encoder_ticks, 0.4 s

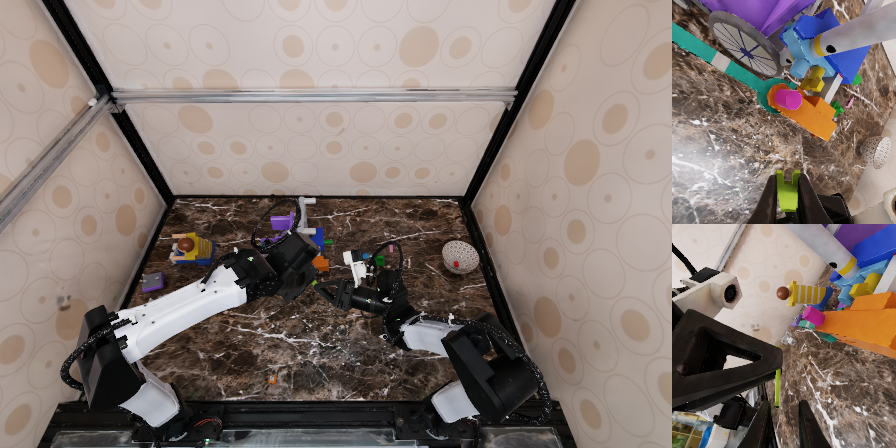R joints 30 85 25 52 -41 51, 271 -27 176, 33 94 -10, 50 -26 -83, 22. L joints -52 94 82 -47 -13 -88, 290 9 196, 50 -26 -83, 51 -68 52, 15. Camera -109 -58 888, 64 -1 -77, 0 -100 1
2384,3020,2336,2645,1580,2625,22,1461,3119,2983,1516,1900,1047,15

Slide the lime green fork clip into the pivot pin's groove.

2402,3045,2356,2671,1602,2635,21,1461,3119,2983,1516,1900,1047,9
